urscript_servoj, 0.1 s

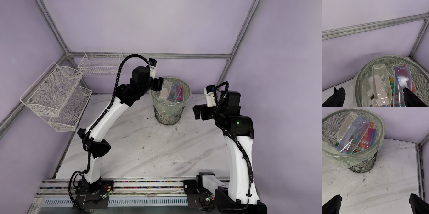R joints -4 65 94 -65 -11 -9, 289 -278 376, 78 16 -61, 21 -98 1, 92. L joints -42 120 145 -43 -17 -3, 458 -40 426, 87 -39 -30, -42 -91 -3, 75. Camera -122 -56 880, 63 -2 -77, -1 -100 2
servoj([-0.0615, 1.1414, 1.6402, -1.1422, -0.1945, -0.1637]) # right
rq_move(2) # right
servoj([-0.7346, 2.0911, 2.5361, -0.7521, -0.2961, -0.0589]) # left
rq_move(50) # left

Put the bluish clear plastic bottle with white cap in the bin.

rq_move(1) # right
servoj([-0.6563, 1.8815, 2.3876, -0.8566, -0.1133, 0.0884]) # left
rq_move(1) # left
